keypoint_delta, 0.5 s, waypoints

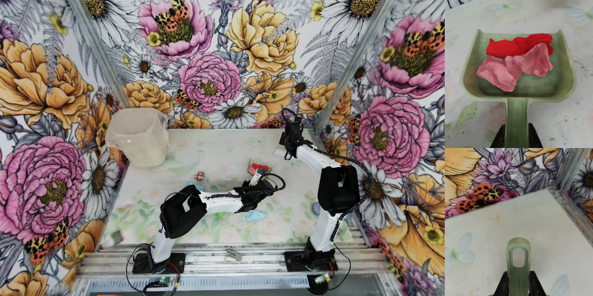R 360 724 668, 32 57 76, 93 -1 -38, 18. L 152 803 440, 23 60 77, 91 15 -39, 19. Camera 884, 0 77 64, 100 0 0

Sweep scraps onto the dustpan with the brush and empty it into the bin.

R501495503517497495485497508 L369381537487453534519464515
